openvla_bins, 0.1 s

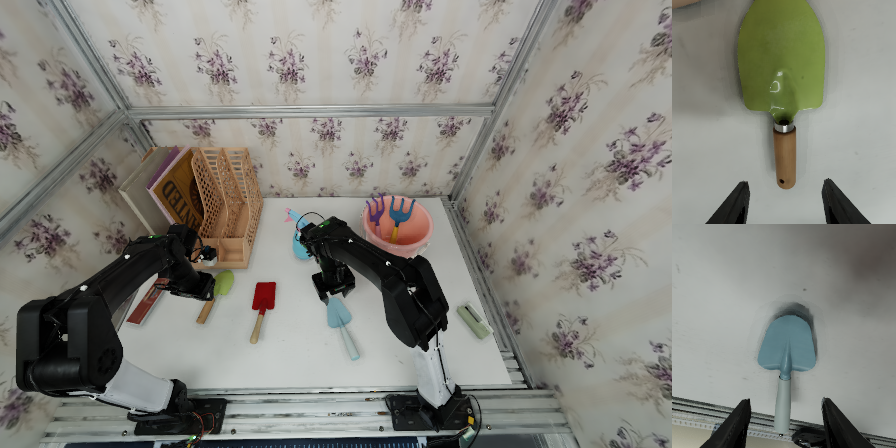R -3 209 749, 6 78 62, 92 -29 28, 50. L -391 208 766, 0 64 77, 98 15 -12, 50. Camera 795, 0 -65 -76

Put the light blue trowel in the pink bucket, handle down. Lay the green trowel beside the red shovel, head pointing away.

128 130 130 126 129 128 142 128 128 128 128 128 128 143
